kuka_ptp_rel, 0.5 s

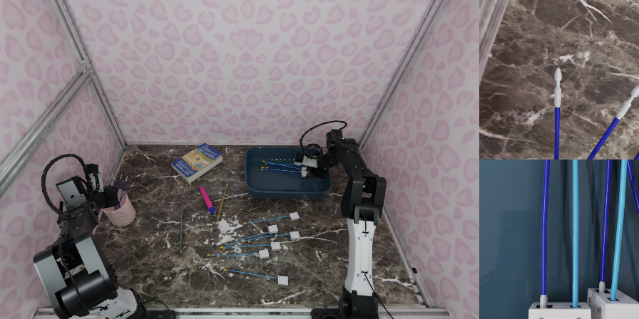R joints -6 145 131 -63 -21 -83, 547 -293 38, 23 36 -91, 96 -20 17, 24. L joints 33 85 50 -6 27 9, 383 461 140, 81 -2 -59, 11 -98 18, 20. Camera -133 39 890, 66 -3 -75, -2 -100 3

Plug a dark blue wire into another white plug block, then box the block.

R: PTP_REL {A1 -0.10, A2 -0.06, A3 -0.30, A4 0.29, A5 -0.13, A6 -0.12}
R: GRIP(39.0)
L: PTP_REL {A1 -0.01, A2 -0.01, A3 -0.34, A4 0.69, A5 -0.02, A6 -0.27}
L: GRIP(20.8)
